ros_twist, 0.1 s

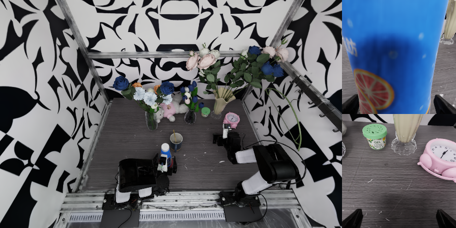R 368 -290 58, 86 -4 -50, -1 -100 6, 94. L 207 82 87, 98 -18 -11, -19 -98 -1, 93. Camera -128 69 887, 63 -2 -77, -2 -100 1

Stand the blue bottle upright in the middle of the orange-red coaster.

right_twist: {linear: {x: 0.000, y: 0.000, z: 0.000}, angular: {x: 0.00, y: 0.00, z: 0.00}}
right_gripper: {position: 0.094}
left_twist: {linear: {x: -0.054, y: 0.019, z: 0.037}, angular: {x: 0.03, y: 0.04, z: -0.11}}
left_gripper: {position: 0.094}
